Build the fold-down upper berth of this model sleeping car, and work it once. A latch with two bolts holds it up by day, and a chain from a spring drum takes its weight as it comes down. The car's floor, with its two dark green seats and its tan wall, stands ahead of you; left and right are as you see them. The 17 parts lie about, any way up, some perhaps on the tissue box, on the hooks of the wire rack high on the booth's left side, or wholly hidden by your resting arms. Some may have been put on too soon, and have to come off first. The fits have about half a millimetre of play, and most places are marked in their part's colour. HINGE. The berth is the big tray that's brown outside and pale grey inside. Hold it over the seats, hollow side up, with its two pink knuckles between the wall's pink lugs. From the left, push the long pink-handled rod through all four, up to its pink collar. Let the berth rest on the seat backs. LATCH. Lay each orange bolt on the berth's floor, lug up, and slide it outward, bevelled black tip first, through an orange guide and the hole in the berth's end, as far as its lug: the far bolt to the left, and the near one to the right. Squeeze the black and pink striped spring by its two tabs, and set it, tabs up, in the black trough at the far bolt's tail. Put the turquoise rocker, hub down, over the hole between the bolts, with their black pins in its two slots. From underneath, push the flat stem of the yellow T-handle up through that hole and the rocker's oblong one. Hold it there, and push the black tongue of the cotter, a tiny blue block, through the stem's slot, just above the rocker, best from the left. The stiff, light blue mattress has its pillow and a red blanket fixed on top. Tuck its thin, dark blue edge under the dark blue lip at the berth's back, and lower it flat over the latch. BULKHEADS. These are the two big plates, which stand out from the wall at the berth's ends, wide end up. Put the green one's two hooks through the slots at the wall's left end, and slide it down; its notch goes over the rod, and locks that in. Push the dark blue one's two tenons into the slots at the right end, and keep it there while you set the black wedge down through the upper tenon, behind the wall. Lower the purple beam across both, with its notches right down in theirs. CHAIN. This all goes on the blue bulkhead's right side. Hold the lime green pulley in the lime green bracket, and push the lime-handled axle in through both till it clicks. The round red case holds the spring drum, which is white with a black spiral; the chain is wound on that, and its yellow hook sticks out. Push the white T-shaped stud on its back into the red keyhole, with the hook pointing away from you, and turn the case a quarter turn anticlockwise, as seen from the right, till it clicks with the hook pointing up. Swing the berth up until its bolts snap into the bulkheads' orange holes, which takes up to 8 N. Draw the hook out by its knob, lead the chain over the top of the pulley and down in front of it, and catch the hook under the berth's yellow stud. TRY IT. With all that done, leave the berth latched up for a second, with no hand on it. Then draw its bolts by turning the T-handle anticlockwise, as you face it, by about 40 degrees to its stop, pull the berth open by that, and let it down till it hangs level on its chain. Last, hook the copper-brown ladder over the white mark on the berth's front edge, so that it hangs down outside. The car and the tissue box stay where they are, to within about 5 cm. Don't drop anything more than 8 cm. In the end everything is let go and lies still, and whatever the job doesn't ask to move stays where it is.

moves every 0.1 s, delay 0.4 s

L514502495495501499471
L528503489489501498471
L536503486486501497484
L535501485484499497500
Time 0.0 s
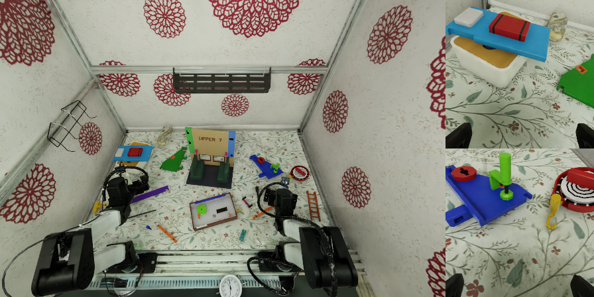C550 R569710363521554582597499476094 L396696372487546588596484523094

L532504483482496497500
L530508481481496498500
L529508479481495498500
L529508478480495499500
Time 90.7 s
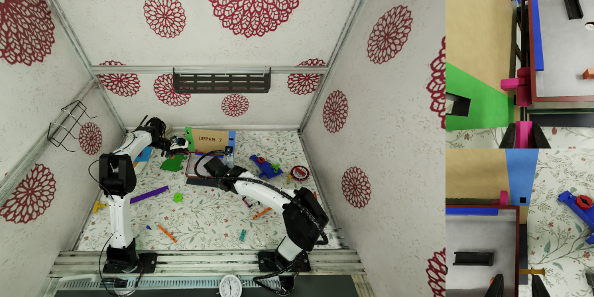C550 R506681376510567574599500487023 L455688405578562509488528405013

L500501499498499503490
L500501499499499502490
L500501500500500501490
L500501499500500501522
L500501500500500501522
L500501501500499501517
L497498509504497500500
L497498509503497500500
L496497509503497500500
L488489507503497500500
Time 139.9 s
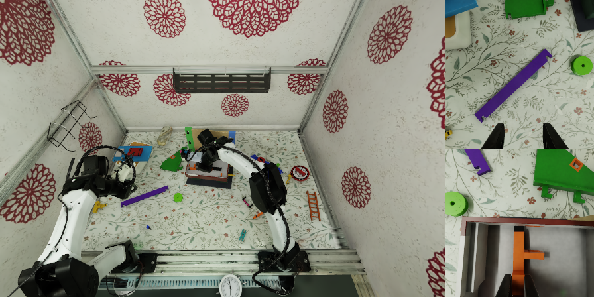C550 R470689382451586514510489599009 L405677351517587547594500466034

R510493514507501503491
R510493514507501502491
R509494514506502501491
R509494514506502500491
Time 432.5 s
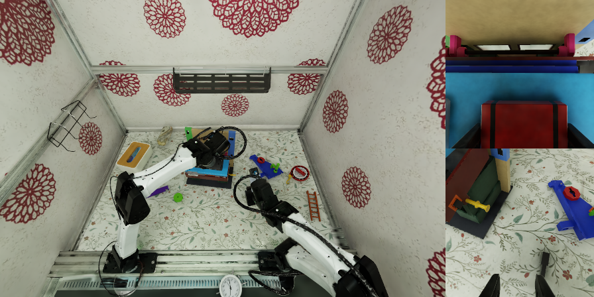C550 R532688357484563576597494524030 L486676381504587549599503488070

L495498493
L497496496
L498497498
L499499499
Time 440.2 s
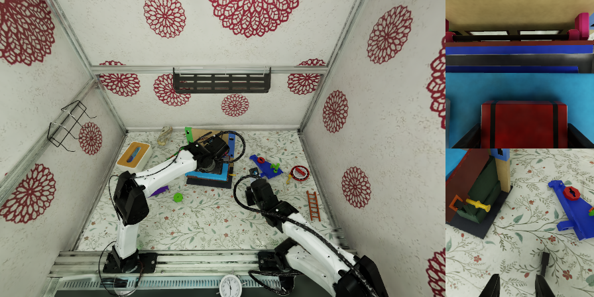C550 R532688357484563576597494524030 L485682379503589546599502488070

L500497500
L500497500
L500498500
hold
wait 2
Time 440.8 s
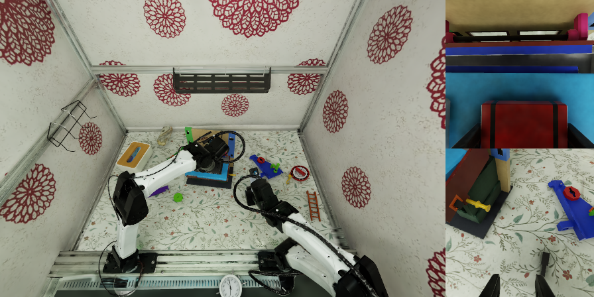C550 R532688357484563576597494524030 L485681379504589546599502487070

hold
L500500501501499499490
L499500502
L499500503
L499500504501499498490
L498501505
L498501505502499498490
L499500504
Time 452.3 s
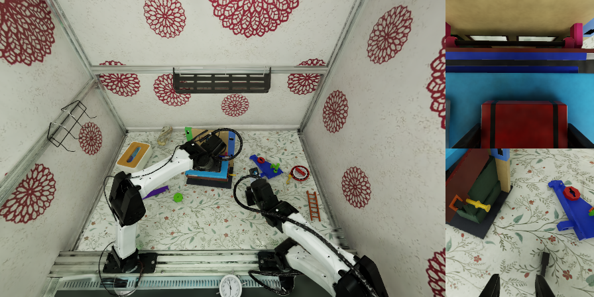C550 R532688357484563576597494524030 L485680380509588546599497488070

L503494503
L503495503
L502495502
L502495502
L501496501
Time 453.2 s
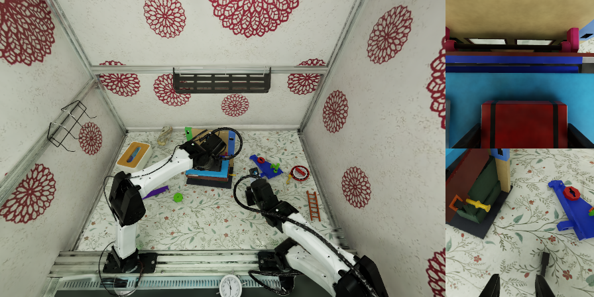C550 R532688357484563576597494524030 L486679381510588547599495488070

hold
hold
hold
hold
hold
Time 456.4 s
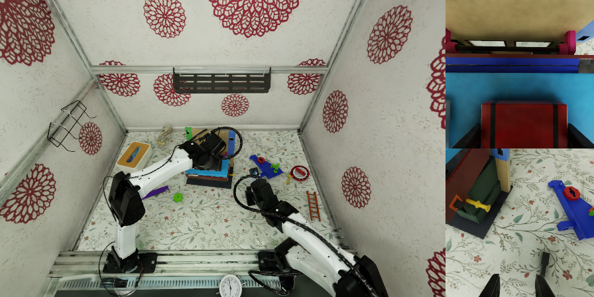C550 R532688357484563576597494524030 L486678381510587547599495488070

L496500503
L496500503
L495500504
L495500504
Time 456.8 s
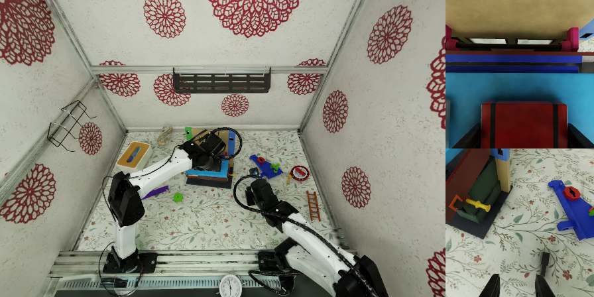C550 R532688357484563576597494524030 L485679380510588547599495488070

L494499504
L495499504
L495499504
L495499505
L495499505
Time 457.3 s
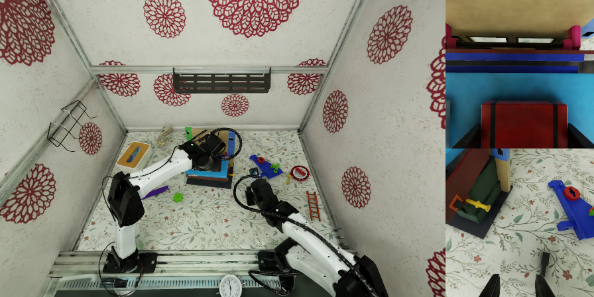C550 R532688357484563576597494524030 L485679380510588547599495488070

L495500504
L495500504
L496500503
L496500503
L496500502
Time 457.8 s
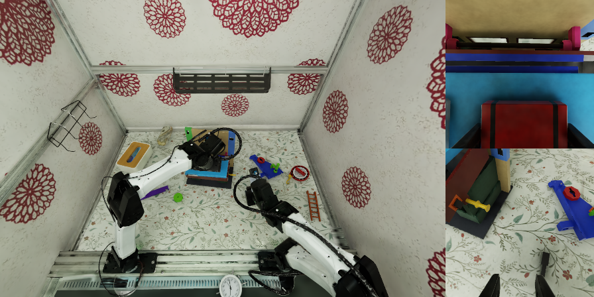C550 R532688357484563576597494524030 L485679380510588547599495488070

L496500502
L496500501
L496500501
L497500501
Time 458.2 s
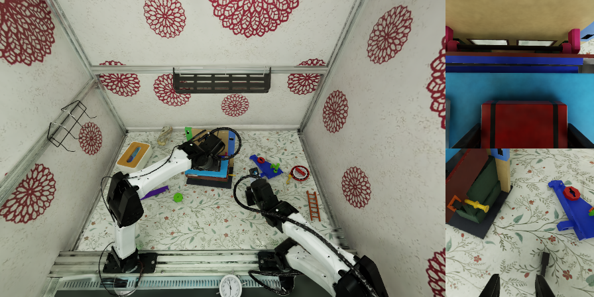C550 R532688357484563576597494524030 L485679381510587548599495488070

L497500501
L497501501
L497500501
L497500501
L497500501
L497500501
L497500501
L497500501
L497500501
L497500501
L497500501
L498501501
L498501500500499502490
L498502501
L498502501
L499502501500499503490
L500502501500499503490
L500502501500499504490
L500504501500499504490
L500507501500499504490
L507510499
L520510494498504499490
L521510493497505498490
L521510493497505497490
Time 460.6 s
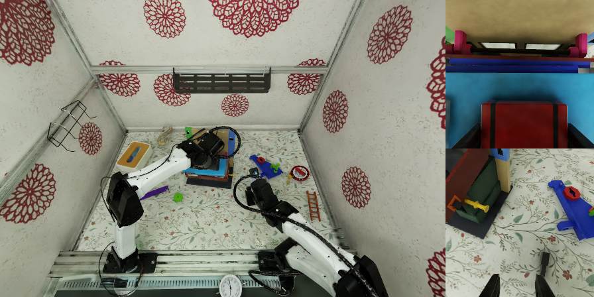C550 R532688357484563576597494524030 L481677382505587549600499491070

L521510492497505497490
L520510492497505497490
L518510493497504497490
L512509494496503498490
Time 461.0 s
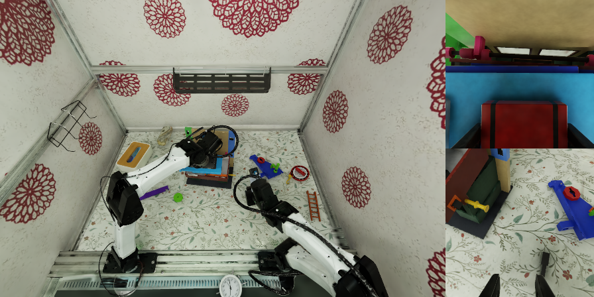C550 R532688357484563576597494524030 L479677383501586551600503494070

L506508495496502499490
L503508495496502500490
L500507495497502500490
L499507495497501501490
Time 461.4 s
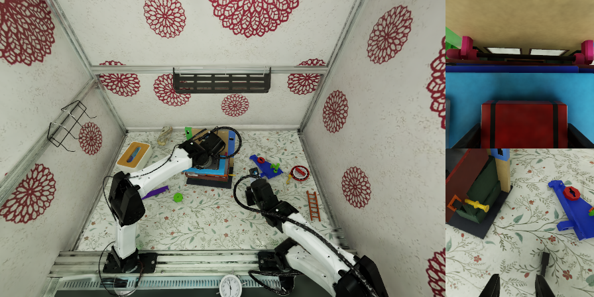C550 R532688357484563576597494524030 L482678383503586551600501492070

L499507495497501501490
L499507495497501501490
L499507495497501501490
L499507496497501501490
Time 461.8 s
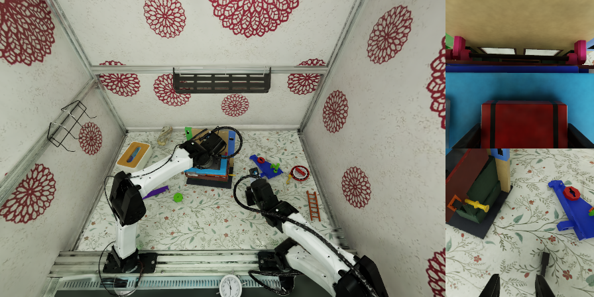C550 R532688357484563576597494524030 L484678383505586551600499491070

L498504493496501503490
L498500491495502504490
L498497489495502505490
L497494487495502507490
L495492486495501508490
L493489488496501508490
L492483497501499505490
L493476504505498502490
L494478507507497501490
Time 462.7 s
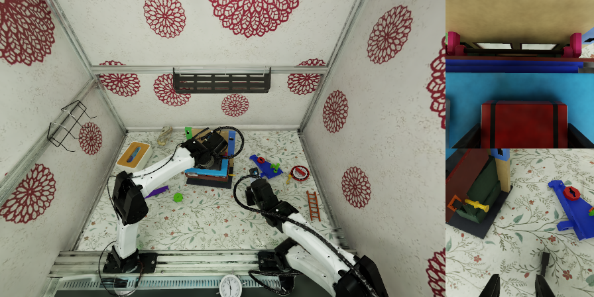C550 R532688357484563576597494524030 L485678380504589546599501488070

L494478510508497500490
L495479511508497500490
L495479511509497500490
L496480511509497499490
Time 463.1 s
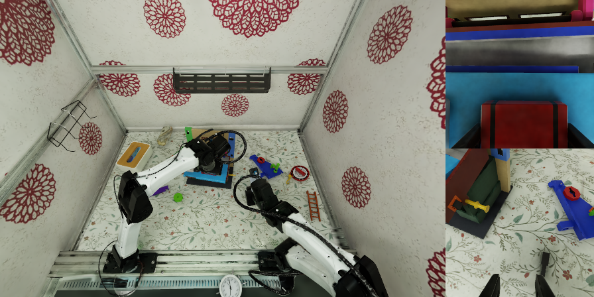C550 R532688357484563576597494524030 L485680375500593538599506485070

L496483511508497499490
L498484509507498498490
L499485508506498498490
L500488505504499498490
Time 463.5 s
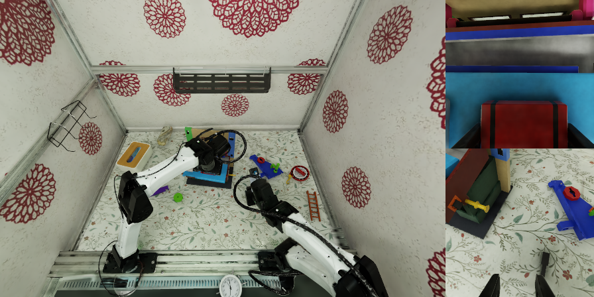C550 R532688357484563576597494524030 L484679375499592538599507486070

L500490502503499498490
L500493500
L501496500
L500499500
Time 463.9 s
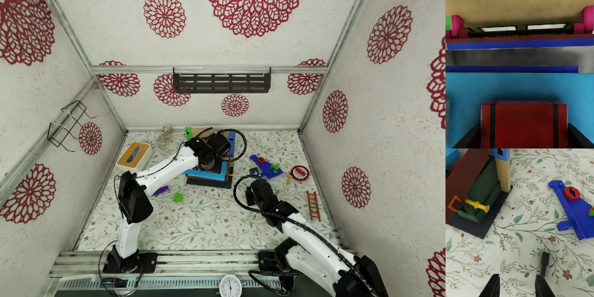C550 R532688357484563576597494524030 L483677377497591542599509487070

L500503499
L500503499
L500503499
L500503499
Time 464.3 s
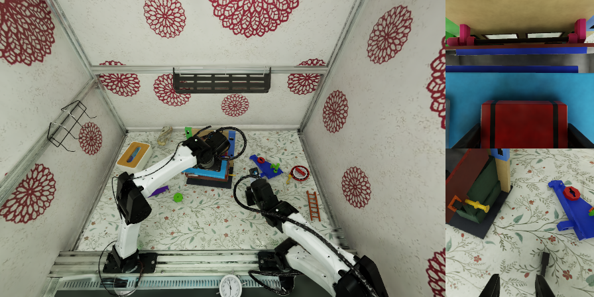C550 R532688357484563576597494524030 L483675378499589545599508488070

L500503499
L500503499
L500503499
L500503499
L500503499
L500503500
L500503500
L500503499
L500503499
L500502499
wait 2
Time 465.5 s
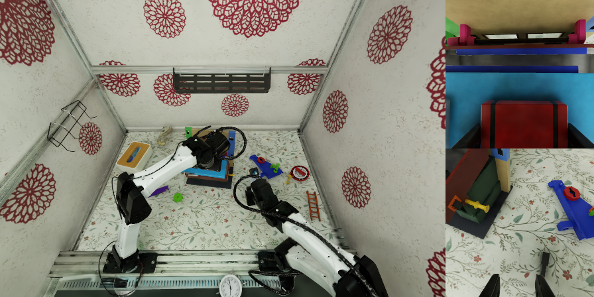C550 R532688357484563576597494524030 L483675378499589545599507488070

hold
hold
hold
hold
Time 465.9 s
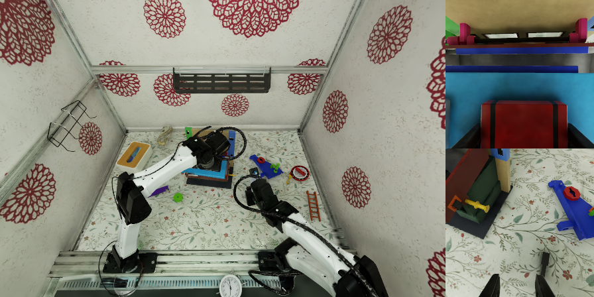C550 R532688357484563576597494524030 L483675378498590545599508488070

hold
hold
hold
hold
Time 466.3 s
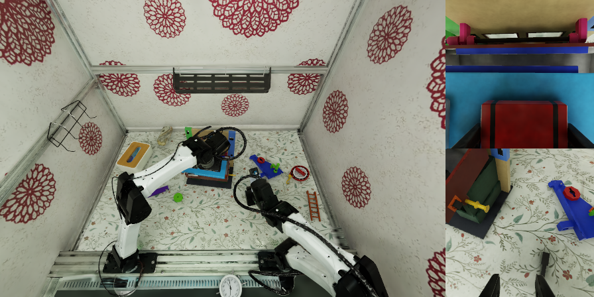C550 R532688357484563576597494524030 L483675378498590545599508488070

hold
hold
hold
hold
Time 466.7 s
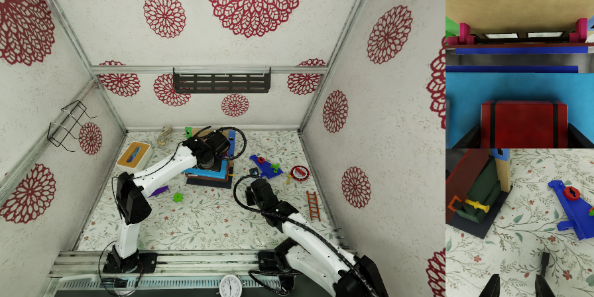C550 R532688357484563576597494524030 L483675378498590545599508488070

hold
hold
hold
hold
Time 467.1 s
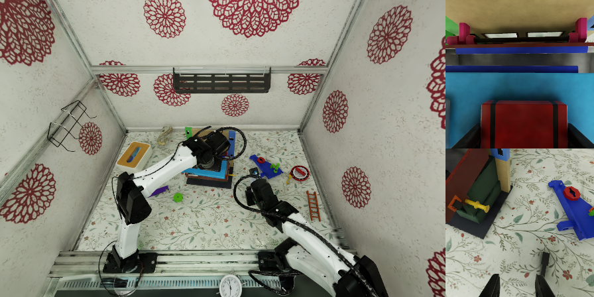C550 R532688357484563576597494524030 L483675378499590544599507488070

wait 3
L501503501
L501504502
L501506502
L502508502
L503510502
L502511502
L502512502
L502512502
L503511502
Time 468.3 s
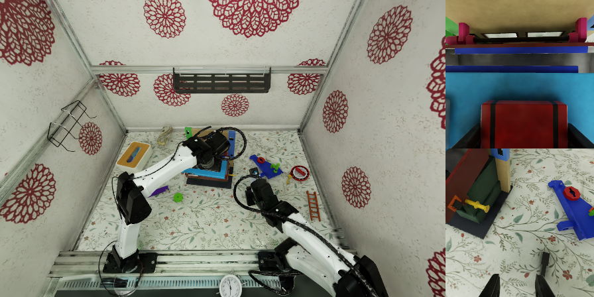C550 R532688357484563576597494524030 L483675378499590544599507488070

L504508502
L505507502
L505507502500500499490
L505506502
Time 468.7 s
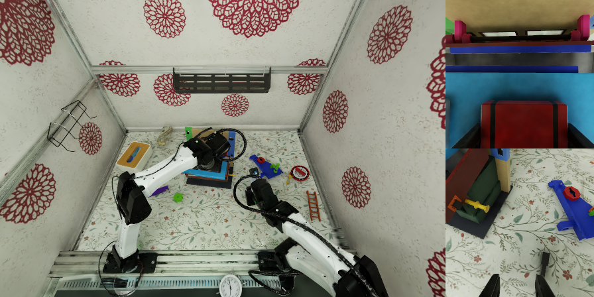C550 R532688357484563576597494524030 L484677378499590544599507488070

L506504502
L506504502
L506504501
L506504501
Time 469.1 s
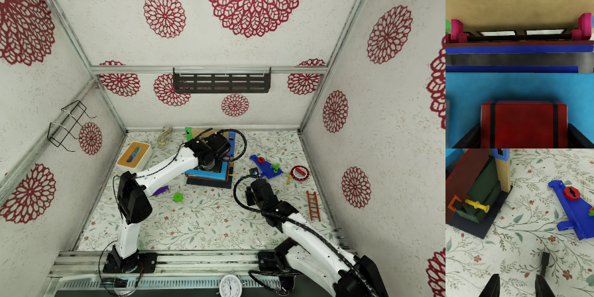C550 R532688357484563576597494524030 L484678378498590544599508488070

L506502501
L506501501
L506501501
L505500501
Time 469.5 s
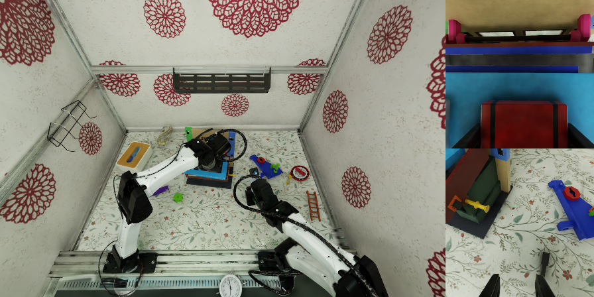C550 R532688357484563576597494524030 L484679378499590544599507488070

L504500502
L502499502
L502499502
L501499501
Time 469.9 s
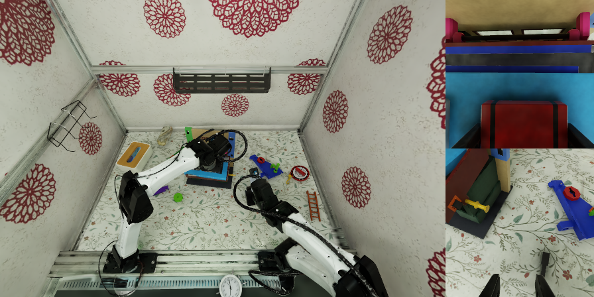C550 R532688357484563576597494524030 L485679378499590544599507488070

L501499501
L501499501
L501499501
L501499501
L501499501
L501499501
L501499501
L501499501
L501499501
L501499501
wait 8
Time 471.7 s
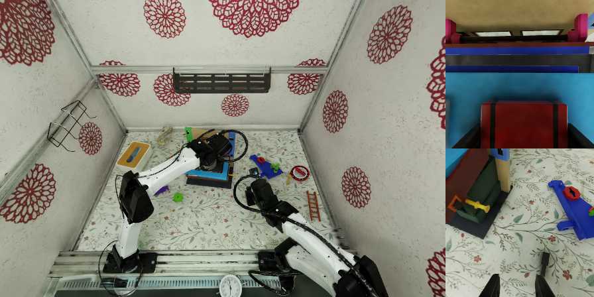C550 R532688357484563576597494524030 L486679379499590544599507488070

L501500500500501499490
L501500500499501498490
L501500500
L500501500
L499501499499501498490
L499501498
L499500496499501498490
L499498496
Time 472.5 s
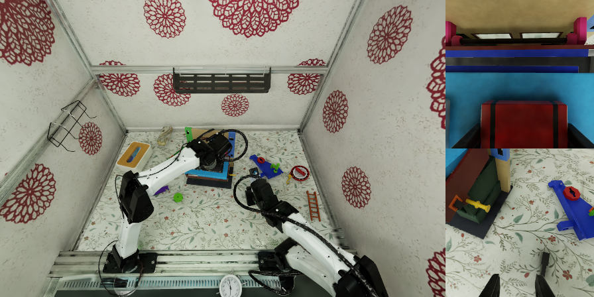C550 R532688357484563576597494524030 L486679379499589545599506489070

L499498495498501498490
L499498496498501498490
L499498496
L499499497499501498490
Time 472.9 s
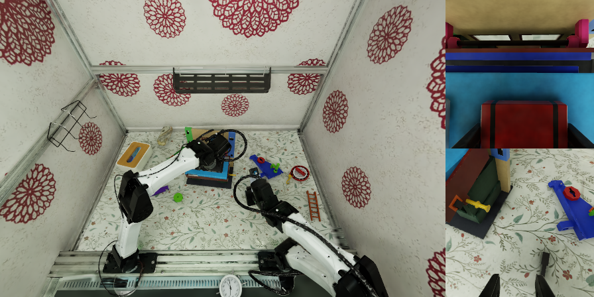C550 R532688357484563576597494524030 L486680380501589545599505489070

hold
hold
hold
hold
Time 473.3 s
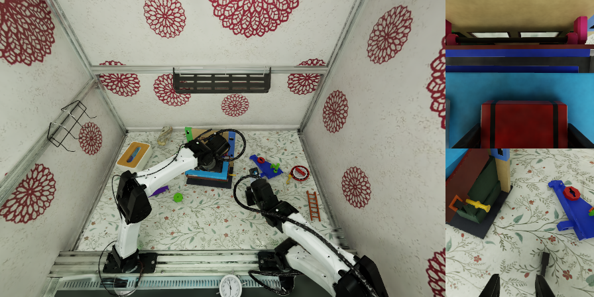C550 R532688357484563576597494524030 L486680379503590544599503488070

hold
hold
hold
L500501502
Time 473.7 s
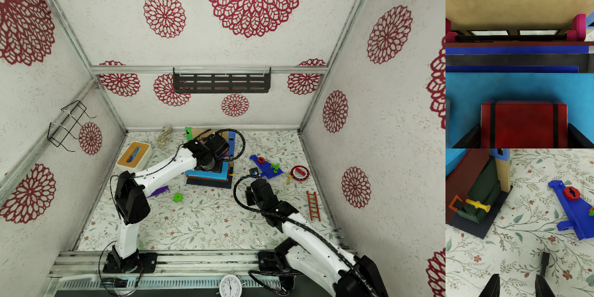C550 R532688357484563576597494524030 L485680379504590543599502488070

L500501503501500499490
L499501503
L499500504
L499499504502499499490
L499498504
L499498505503499499490
L498497505503499499490
L498497505503499499490
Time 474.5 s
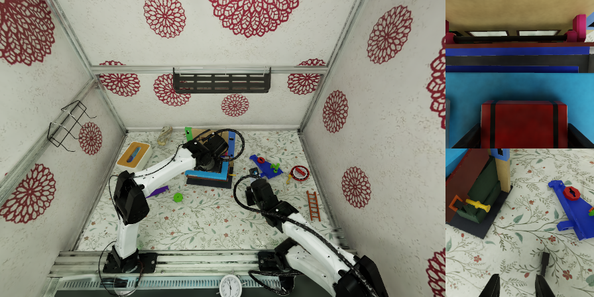C550 R532688357484563576597494524030 L485680379505590543599501487070

L498497505
L499497504
L499497504
L499496504
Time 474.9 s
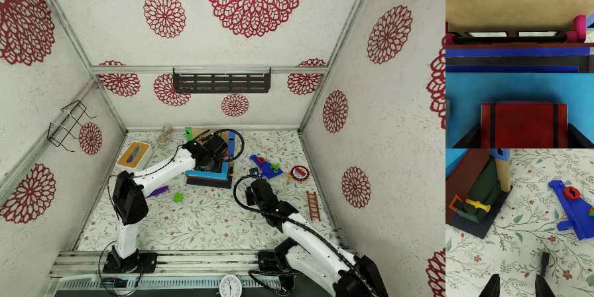C550 R532688357484563576597494524030 L485681379506590544599500487070

L499497504
L500497503
L500497502
L500497502
L499497502
L499498501
L499498501
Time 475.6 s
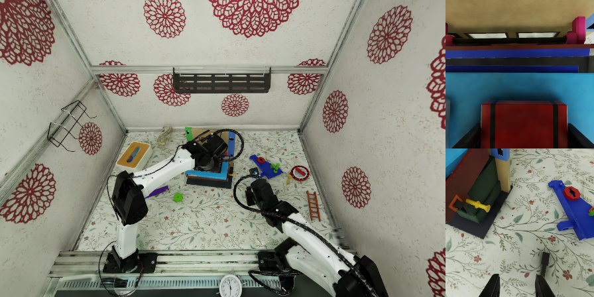C550 R532688357484563576597494524030 L485681380506589544599500487070

hold
hold
hold
hold
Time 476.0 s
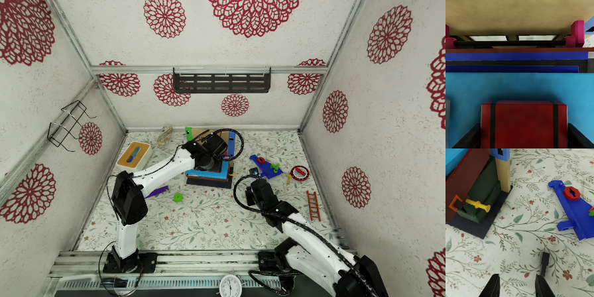C550 R532688357484563576597494524030 L485680380507589545599499487070

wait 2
L499499501501499500490
hold
L500499501502499500490
hold
L499502501
L497505499501500502490
L497505499
L497504500
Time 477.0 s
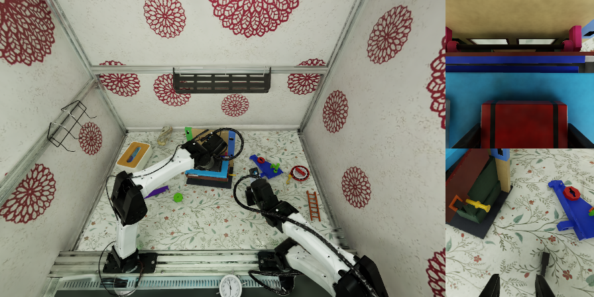C550 R532688357484563576597494524030 L486679381507588547599498488070

L498502500501500502490
L498502500
L498502500
L498502500
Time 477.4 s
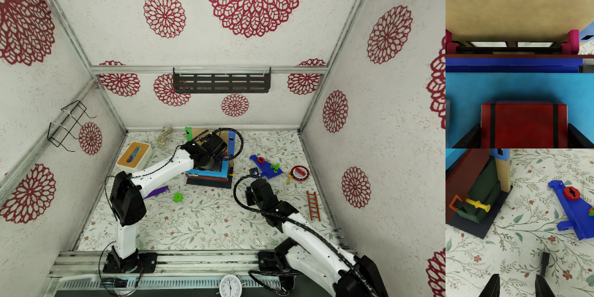C550 R532688357484563576597494524030 L486679381508587548599498488070

L498502500
L498502500
hold
hold
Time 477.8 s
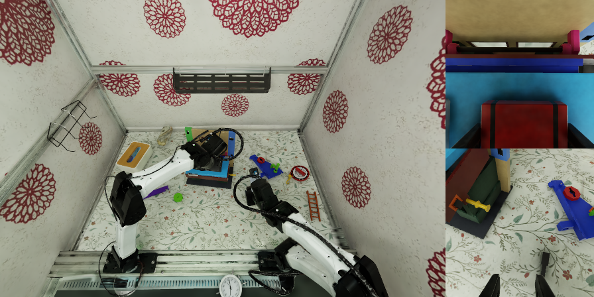C550 R532688357484563576597494524030 L486679381508587549599498488070

hold
hold
hold
L500500500501500500490
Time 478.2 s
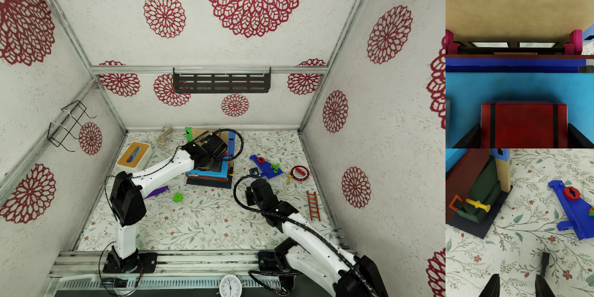C550 R532688357484563576597494524030 L485680381507587549599499488070

hold
L500500501502500500490
hold
L500500502
L500500502502500500490
L500501502
L500500503503500500490
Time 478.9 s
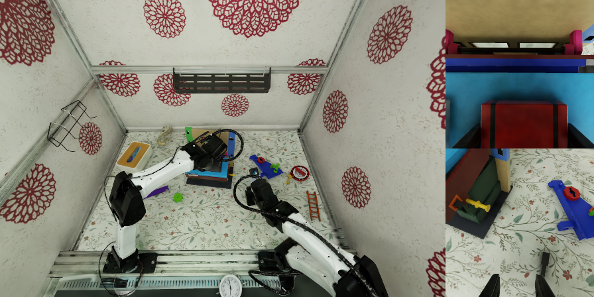C550 R532688357484563576597494524030 L485680381507586550599499488070

L500500503
L500500503503500500490
L500500503
L500500502
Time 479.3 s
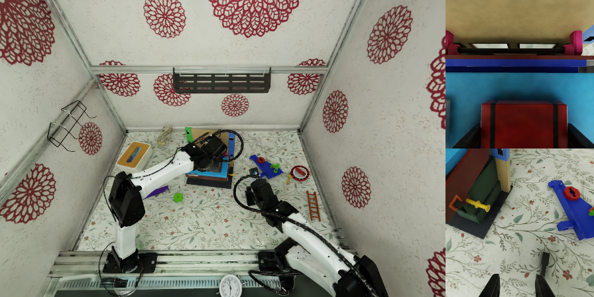C550 R532688357484563576597494524030 L485680382507586551599499488070

L500500503502500500490
L500500502
hold
hold
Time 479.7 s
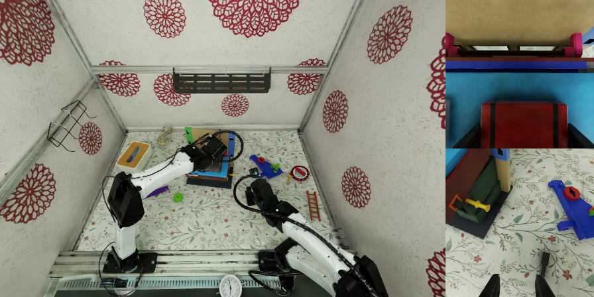C550 R532688357484563576597494524030 L485681382507585553599499488070

hold
L500500501502500500490
L500501501503500500490
L500501501504500500490
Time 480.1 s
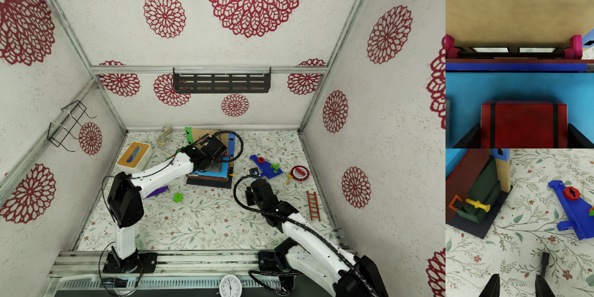C550 R532688357484563576597494524030 L486681382507584554599499488070

L500501502504500500490
L500501502504500499490
L500501502503500499490
L500501502503500499490
